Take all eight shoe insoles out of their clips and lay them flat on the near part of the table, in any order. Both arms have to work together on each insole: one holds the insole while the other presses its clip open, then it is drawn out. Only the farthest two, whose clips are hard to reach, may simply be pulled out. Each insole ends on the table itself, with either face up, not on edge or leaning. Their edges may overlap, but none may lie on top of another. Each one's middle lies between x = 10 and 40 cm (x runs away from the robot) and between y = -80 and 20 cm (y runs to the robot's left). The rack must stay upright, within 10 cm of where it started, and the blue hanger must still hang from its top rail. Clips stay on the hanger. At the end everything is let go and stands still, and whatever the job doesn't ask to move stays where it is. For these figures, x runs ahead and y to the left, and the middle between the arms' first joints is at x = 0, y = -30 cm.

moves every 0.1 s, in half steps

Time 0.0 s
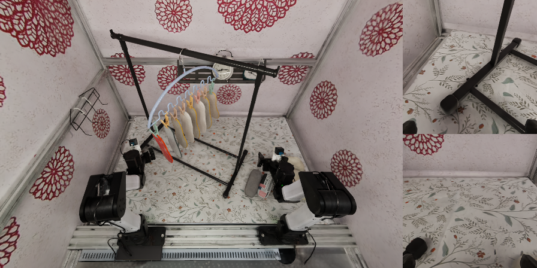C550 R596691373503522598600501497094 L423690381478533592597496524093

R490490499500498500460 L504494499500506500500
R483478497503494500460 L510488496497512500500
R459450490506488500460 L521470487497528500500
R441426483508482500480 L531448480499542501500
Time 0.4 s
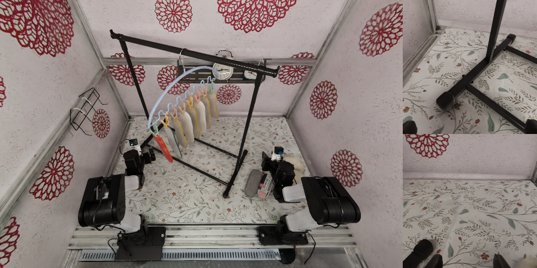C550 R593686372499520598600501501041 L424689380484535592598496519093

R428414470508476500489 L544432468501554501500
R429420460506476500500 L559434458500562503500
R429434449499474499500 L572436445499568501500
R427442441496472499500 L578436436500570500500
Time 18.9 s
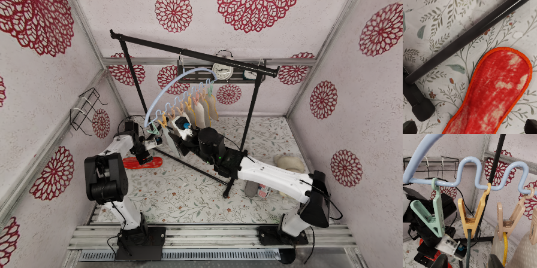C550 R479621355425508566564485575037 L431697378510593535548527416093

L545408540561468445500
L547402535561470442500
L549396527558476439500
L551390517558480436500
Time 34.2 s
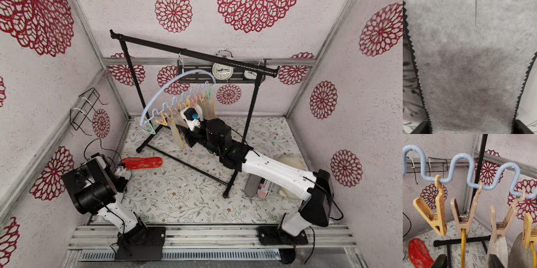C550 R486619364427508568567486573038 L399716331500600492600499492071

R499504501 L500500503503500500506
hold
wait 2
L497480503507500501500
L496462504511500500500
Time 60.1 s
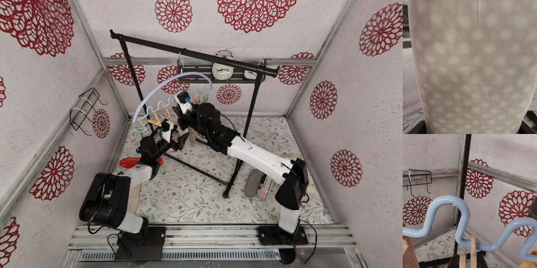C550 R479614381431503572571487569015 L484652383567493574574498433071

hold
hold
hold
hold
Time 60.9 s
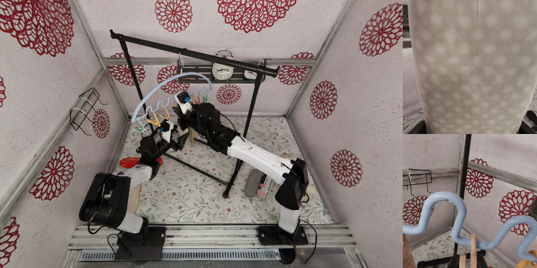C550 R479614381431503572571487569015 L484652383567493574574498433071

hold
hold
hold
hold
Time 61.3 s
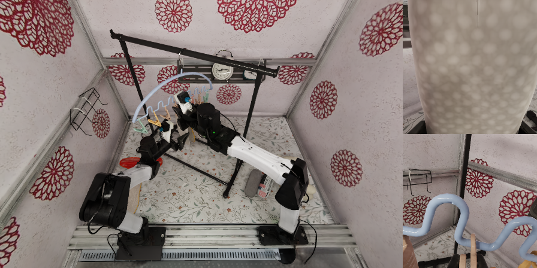C550 R479614381431503572571487569015 L484652383567493574574498433071

hold
hold
hold
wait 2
L500508500
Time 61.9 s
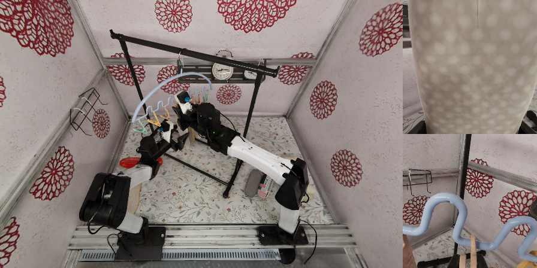C550 R479614381431503572571487569015 L484652383567493574574498433071

L501514501
L501536501
L503554506
L492562494490498510500
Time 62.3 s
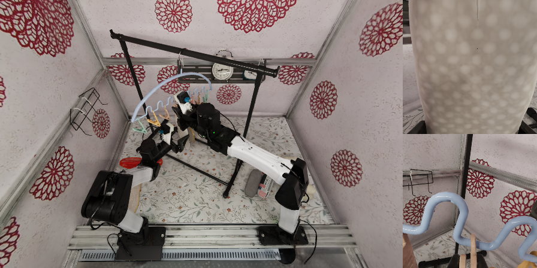C550 R479614380430503571571488570015 L484657382567494574574497433071

L477554480482494516500
R500500500 L468530470479492521500
R499500499 L462524465476490524500
R496500496 L458540469469488525500
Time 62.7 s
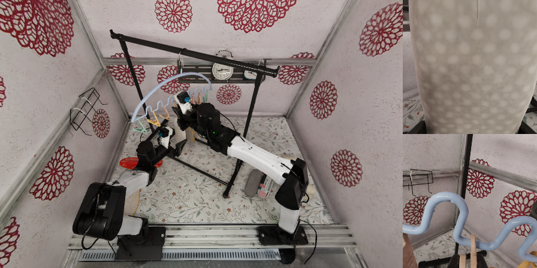C550 R479614380430503571571488570015 L481658377565503576576499435071

R494500494 L456566470459486527500
R492500492 L452586474449484525500
R489500491 L448594473443482525500
R487500487501500499530 L441598474438478523500
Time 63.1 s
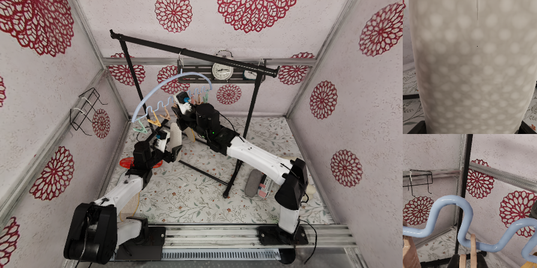C550 R478614380430503572571488569020 L474666372557526578581495442071

R486500486501500499530 L438596474435474523500
R492498492500500500519 L435590474434472518500
R494498494 L434592467432470517500
R503502492 L432590455431468515500
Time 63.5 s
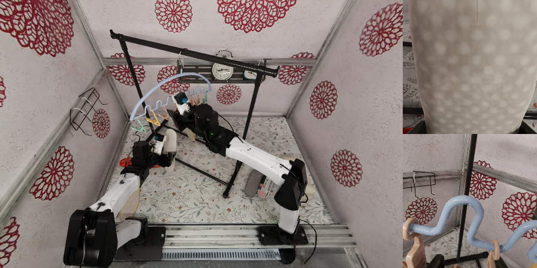C550 R477613379430502571571488570043 L465679368543553573589487457071

R509510486499502496500 L432588443429466514500
R527520470496500493500 L432584432426466514500
R542528455494500492500 L432582424426466514500
R574522461496500493494 L434580414425466515500
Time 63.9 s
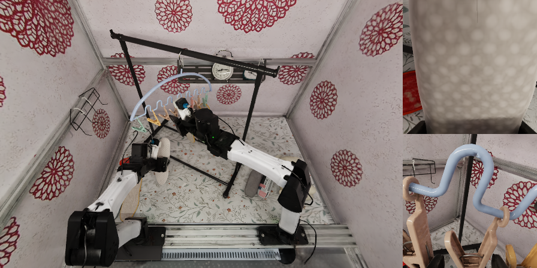C550 R480620376430509571570487570042 L455689359528576558596483477071

R592502473499502499494 L435582404425466515500
R596492497 L437576394425468515500
R593492517504502504500 L437570388425468515500
R569494518506500506500 L441556381424470517500
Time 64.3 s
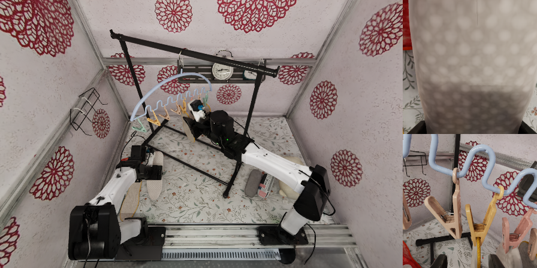C550 R494622377433511574573487567038 L446700345514593533599486497071

R545496506504496504500 L445544374425472518500
R521490490504494504500 L449544375428474518500
R513482484506494506500 L452546375431476518500
R513476484506496506500 L465556414449482514500
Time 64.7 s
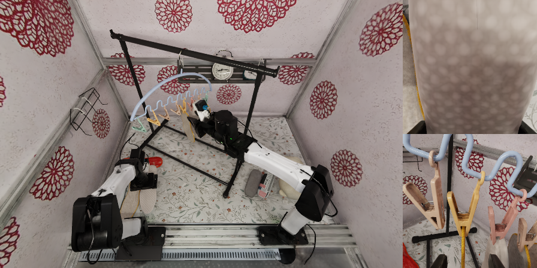C550 R496624379433511573572487568038 L439707331504600506599495511071

R513476484506496506500 L479566445467488510500
R514478486504496504500 L489556469480494506500
R513480487504498504500 L493542487492496503500
R511480489504498504500 L494522497496496501500
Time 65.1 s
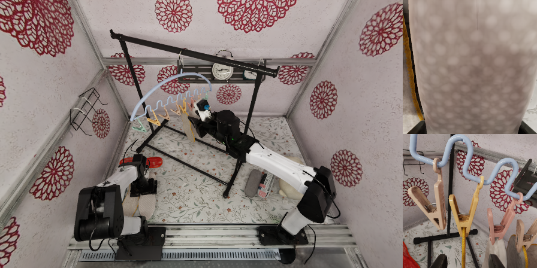C550 R497622378432509573572488569038 L438714327501600499599499514071

R506488494 L496514493494496503500
L496510487490496501500
R500508503 L496510482489496500500
R500510503 L499510479486496500500
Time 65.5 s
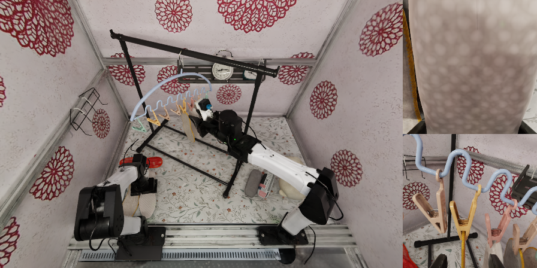C550 R498620377431507572571488569038 L437715329501600501599499514071

R499508501 L497508477486498500500
R499506501 L499506479489498500500
R499506501 L497502483492498500500
R499504501 L499500487
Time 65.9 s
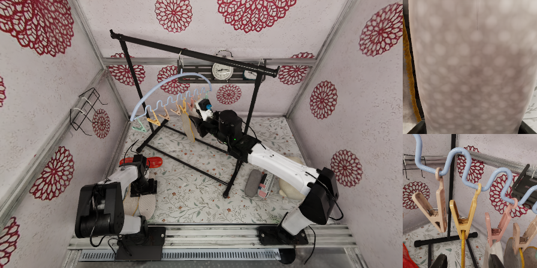C550 R498621377431507572571488569038 L437716327501600497599500515071

R499506501 L500500492
R499504501 L501500496
R499504501
R499504501
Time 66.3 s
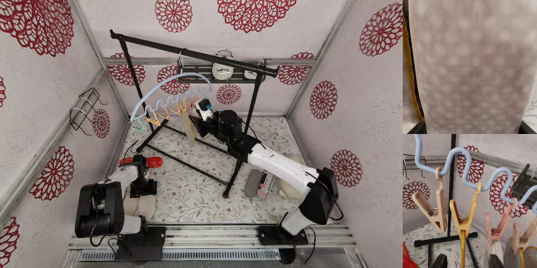C550 R498621377431507572571488569038 L437716326501600495599500516071

R499504501
R499504501
R499504501
R499504501 L500500503500500500514
R499504501 L500500503500500500511
R499504501 L500500503501500501506
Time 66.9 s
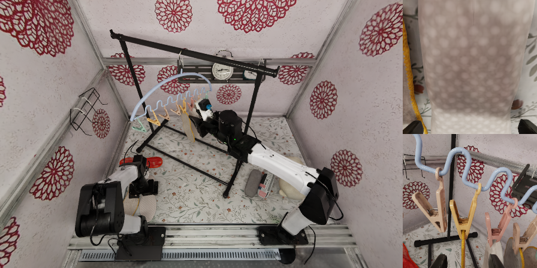C550 R498621377431507572571488569038 L437716326501600495599500516082

hold
L500498503
L499498504
L499482504506500500500
L499468504510500501500
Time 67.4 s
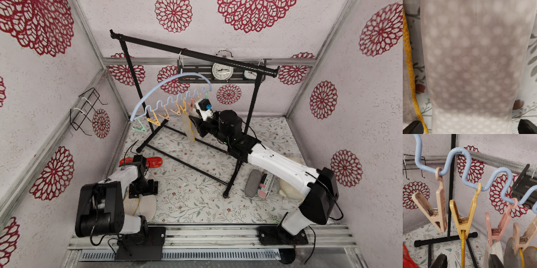C550 R498621377431507572571488569038 L437715326500600495599501516082

L507440527527504499500
L515418550542506494500
L530428589554510486500
L545448616558514479500
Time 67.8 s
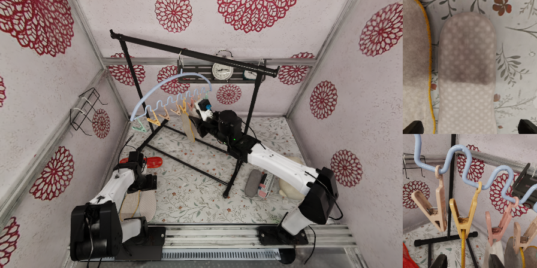C550 R498621377431508572571488569038 L438705333501599515599496515082

L559464630558520473500
L565460644565524472500
L566444649571526472513
L569432649575530473513
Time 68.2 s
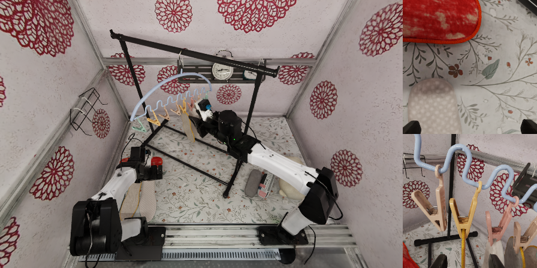C550 R498621377431508572571488569038 L445702350515591539598482505090

L572418640576534472508
L575410632576536475500
L578400617578538476500
L580392606579540477500
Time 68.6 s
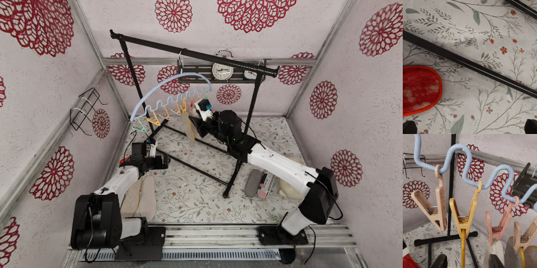C550 R498621377431508572571488569038 L454693367531572562595472485093

L579382591579542480500
L579380576578542482500
L579378560578544485500
L581374547578546485500
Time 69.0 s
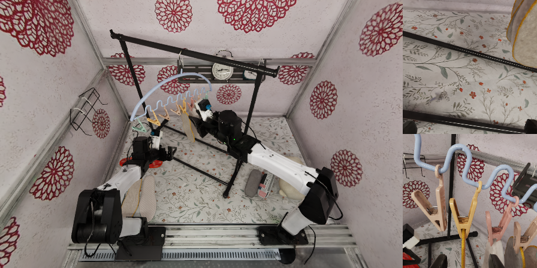C550 R498621377431508572571488569038 L464679378548548574588472461093

L578374530579546486500
L576370517579546489500
L569378502576544492500
L564386490574542494500
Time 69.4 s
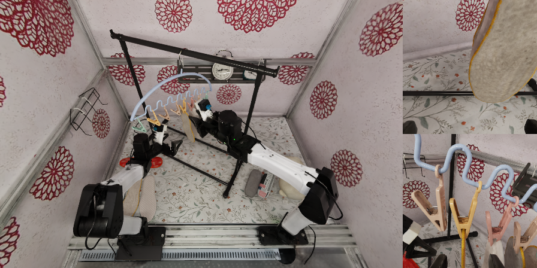C550 R498621377431508572571488569038 L474665381563522574577481440093

L550408485562534497500
L540428483549526499500
L527450484535518501500
L518466487527514501500
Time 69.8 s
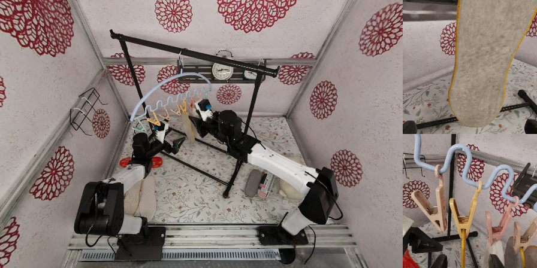C550 R498621377431508572571488569038 L478657381570508571571491430093

L513478490520510503500
L511482492517508503500
L510486493514508503500
L510486493514506503500
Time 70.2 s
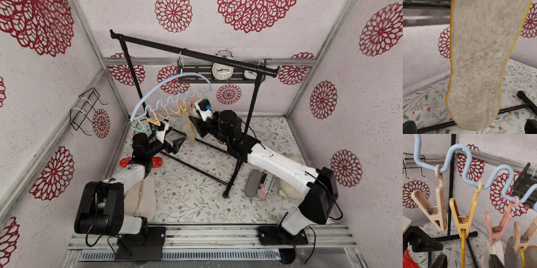C550 R498621377431508572571488569038 L479655380572506569570494428093

L508488494513506501500
L504492496508504500500
L503496497
hold
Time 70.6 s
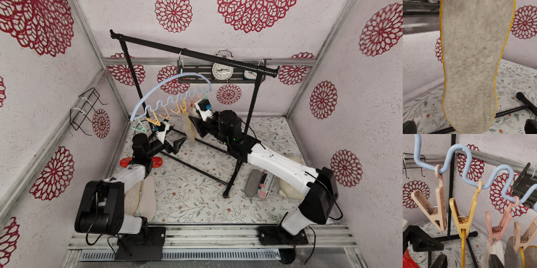C550 R498621377431508572571488569038 L479654379573503568568498427093

hold
hold
hold
hold
R489498506 L507502507500498497500
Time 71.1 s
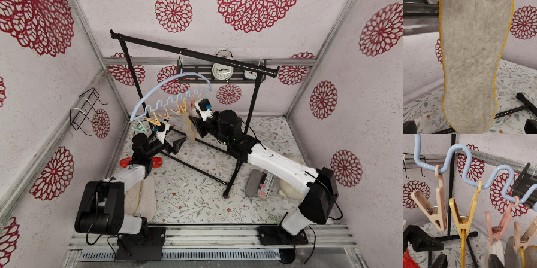C550 R498621377431508572571488569038 L480654379574502568568498426093

R477498511 L516502516501496496500
R467498521 L534500531506492492500
R463498528 L544496547510488487500
R472496523503500500500 L542486554513488487500
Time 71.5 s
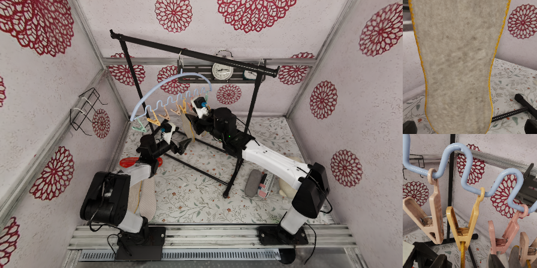C550 R493622381431508572571488569038 L487659382574502567567497426093

R480496514 L532470558516488487500
R490494504 L514454548517488489500
R494490500 L506452537514490489500
R496488499 L500462523508492492500
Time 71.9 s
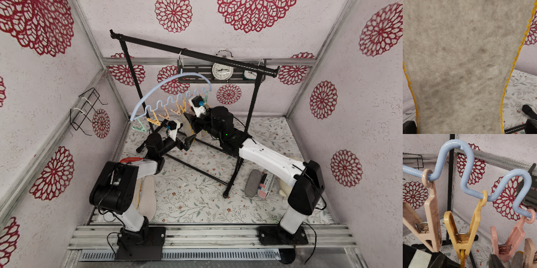C550 R492622383431508572571487569038 L491657387572496569569498427093

R497492497 L499472518506494494500
R497492497 L497478514504494496495
R497492497 L497480514504494496495
R497492497 L497480511504496496494
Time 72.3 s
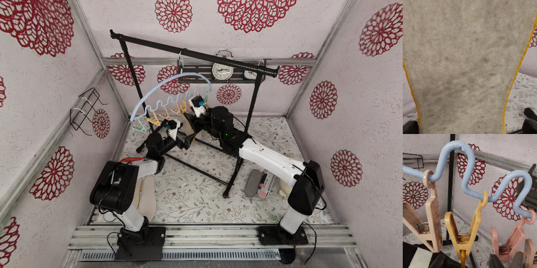C550 R492622383431508572571487569038 L491656388572495570570498428089

R497492497 L497482511503496494494
R500496500 L497484511501496496494
R501498501 L499490507500498497494
L499496504501498499494
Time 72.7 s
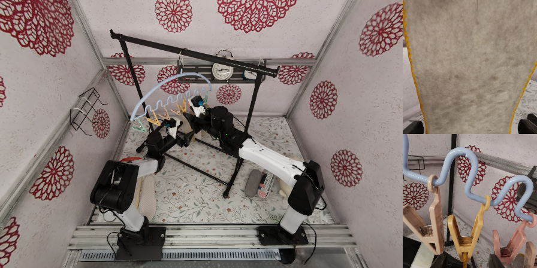C550 R491621382431508572571487569038 L491654390570493571571498429080

L499500501500500500494
L500502500500500500494
L500502500500500500494
L499502499500500500494
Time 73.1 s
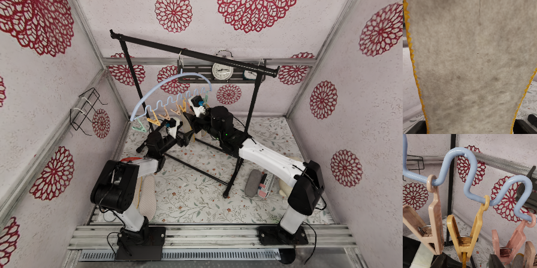C550 R492621382431508572571487569038 L491654390570493571571498429072

L501502499500500500494
L500502497500500500494
L499502499499500501494
L500502497499500501494
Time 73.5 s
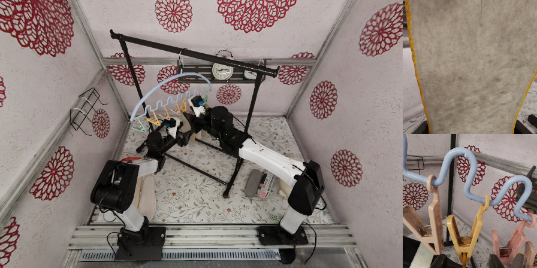C550 R492621382431507572571487569038 L491654390570492571571498429064

L501502499499500501494
L500502500499500501494
L500502500499500501495
L500502500499500501495
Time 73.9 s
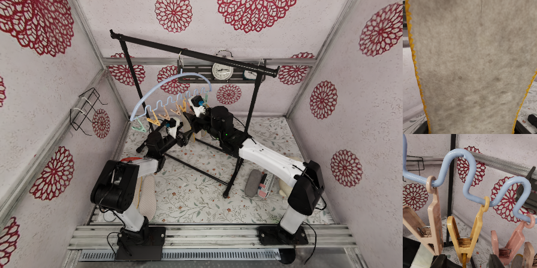C550 R492621382431507572571487569038 L491654390570492571571498429063

L500502500499500501507
hold
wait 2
R492504503
R484504507
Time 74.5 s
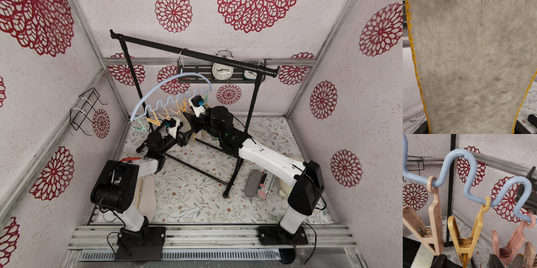C550 R491621383431507572571487569038 L491654390570493571571498429063

R477504517
R472500523500498503500
R472490520
R475484517504498504500
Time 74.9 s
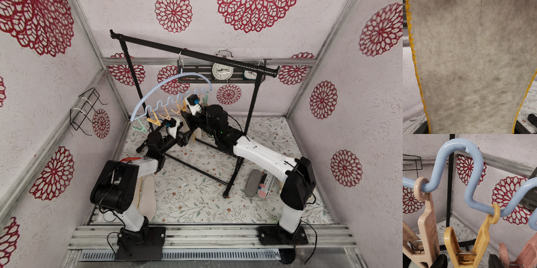C550 R487622387431507572571487569038 L491654390570493571571498429063

R482474507504498504500
R487472501504498504500
R492474497504498504500
R493478496
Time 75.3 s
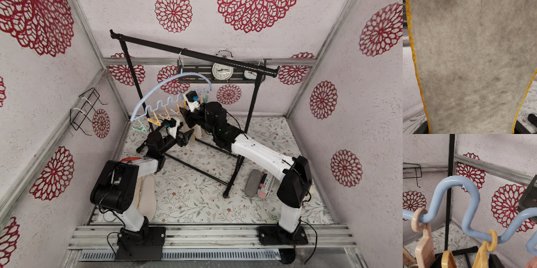C550 R486618388431503573572487569038 L491654390570493571571498429063

R493490496
R493494496
R493500496
R494500497
R494498497500498500492
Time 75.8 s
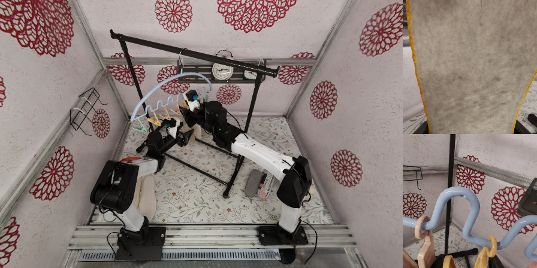C550 R486617388431502572572487569036 L491654390570493571571498429063

R497496497499498501492
R499496499499498499485
R500494500499498499485
R500496500499498499485
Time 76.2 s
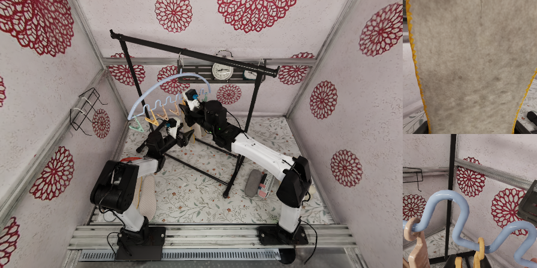C550 R486616387431502572572487569018 L491655390570495571571497430063

R500502500499498499488 L500492497
R500506500499498499489 L500490497
R500506500499500499490 L500490497
R500506500499500499494 L500490497
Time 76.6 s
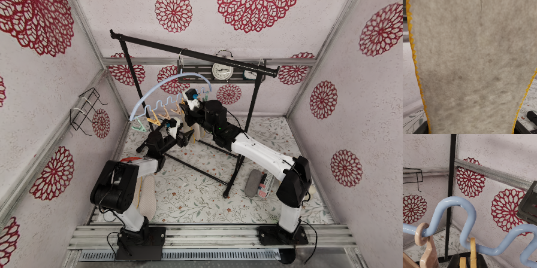C550 R486616387431502572572487569014 L491655390570495571571497430063

R500504500499500499494 L500490497
R500506500499500499494 L500492497
R500504500 L499494499
R500504500
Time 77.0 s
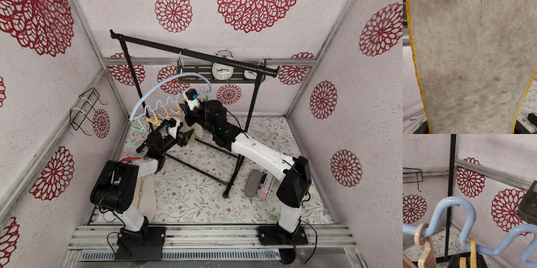C550 R486616387431502572572487569014 L491654390570493571571498429063

R500504500
R500504500
R500504500
R500506500
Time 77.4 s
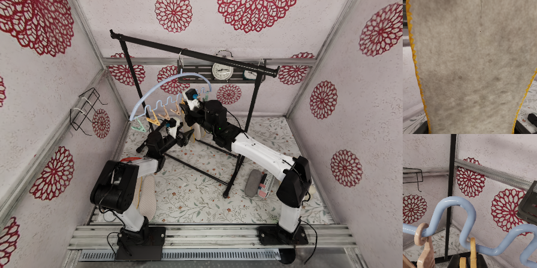C550 R486616387431502572572487569014 L491654390570493571571498429063

R500504500
R500504500
R500504500 L500508500
R500504500 L501516501
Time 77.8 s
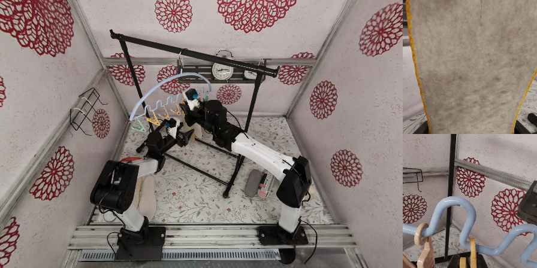C550 R486616387431502572572487569014 L491654390570493571571498429063

R500504500 L503536503
R500504500 L503556506
L490568493489496508500
L476568479477492517500
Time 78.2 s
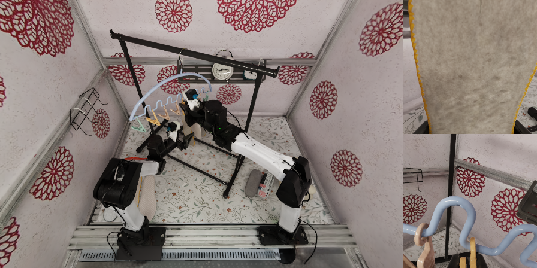C550 R486616387431502572572487569014 L490661388570496571571497430063

R500504500 L463546469473490524500
R499504499 L458530466472488525500
R497504497 L452540472465484527500
R494504494 L452570474455482528500
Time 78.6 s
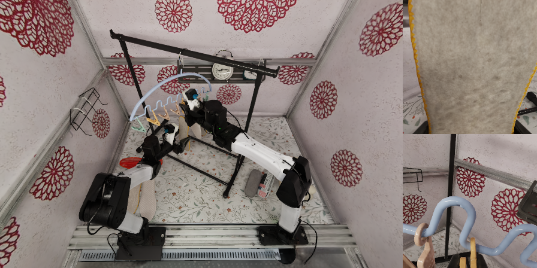C550 R486616387431502572572487569014 L485660382567508574574500433063

R492504492 L455598477441482528500
R487504487 L453610479435480528500
R484502484499498499531 L452614480429478525500
R483502483499498499531 L453608484428476524500
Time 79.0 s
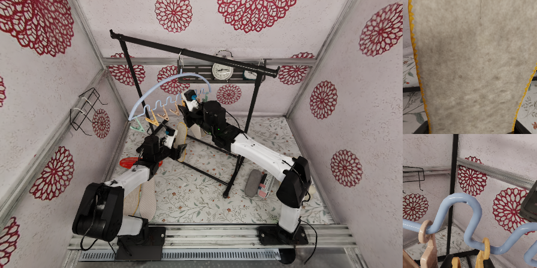C550 R484617386430504572571487569034 L480674378558537573580491441063

R487498487500500500520 L453602482428474521500
R494486494 L455602477426472520500
R506482494504502504500 L452608466422472521500
R513484490504502504500 L451612456419470521500
